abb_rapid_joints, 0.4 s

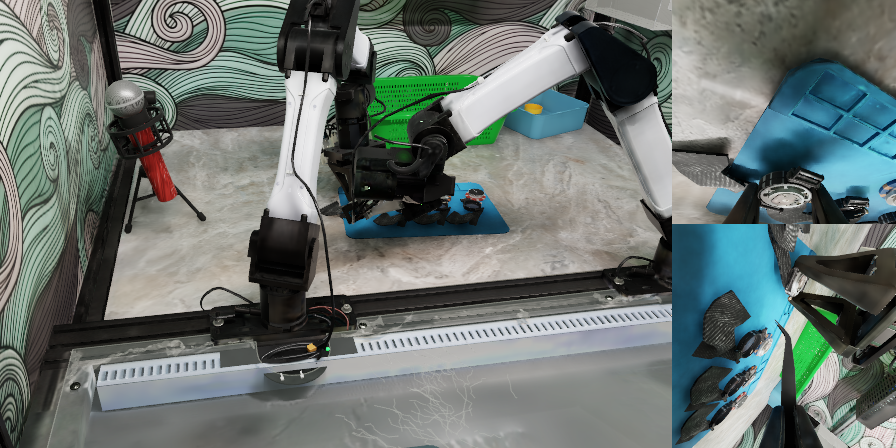R joints 79 124 88 -50 62 -29, 226 71 88, 88 -13 -47, 48 35 80, 8. L joints -25 123 92 -68 10 -48, 322 126 31, -20 -9 -98, 40 -91 0, 36. Camera -662 364 557, 84 -17 -51, -18 -98 2
T_ROB_R: MoveAbsJ [78.7,124.2,87.7,-49.8,61.8,-29.0], vmax, fine, tool0;
T_ROB_R: g_MoveTo 8.5;
T_ROB_L: MoveAbsJ [-24.6,122.7,92.3,-68.0,9.7,-48.0], vmax, fine, tool0;
T_ROB_L: g_MoveTo 35.7;

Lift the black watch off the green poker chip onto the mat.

T_ROB_R: MoveAbsJ [78.5,124.5,88.4,-50.3,61.5,-29.3], vmax, fine, tool0;
T_ROB_R: g_MoveTo 0.0;
T_ROB_L: MoveAbsJ [-24.7,122.8,91.9,-67.7,9.2,-47.8], vmax, fine, tool0;
T_ROB_L: g_MoveTo 31.4;
